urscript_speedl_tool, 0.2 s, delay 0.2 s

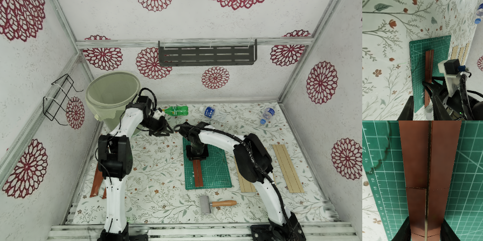R 61 857 457, -1 100 1, 100 1 6, 36. L -72 756 554, 69 72 4, 72 -69 2, 25. Camera 878, -1 77 64, 100 2 0

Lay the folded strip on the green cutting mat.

speedl(in_tool([0.000, 0.001, 0.000, 0.00, 0.00, 0.00]), a=5) # right
rq_move(75) # right
speedl(in_tool([-0.006, -0.001, 0.001, 0.00, 0.00, 0.00]), a=5) # left
rq_move(255) # left
